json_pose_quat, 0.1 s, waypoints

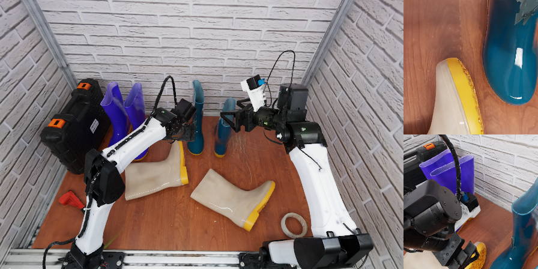R 366 -155 421, 60 74 -31, 74 -66 -14, 89. L 452 32 181, 52 -2 -86, -3 -100 0, 91. Camera -111 -42 868, 64 -3 -77, 0 -100 4
{"right": {"position": [0.366, -0.155, 0.421], "rotation": [0.291, -0.754, -0.293, -0.511], "gripper": 0.089}, "left": {"position": [0.452, 0.032, 0.181], "rotation": [0.005, 0.963, -0.014, 0.269], "gripper": 0.091}}

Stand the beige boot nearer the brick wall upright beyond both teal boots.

{"right": {"gripper": 0.090}, "left": {"position": [0.443, 0.043, 0.140], "rotation": [-0.012, 0.979, -0.016, 0.205], "gripper": 0.092}}
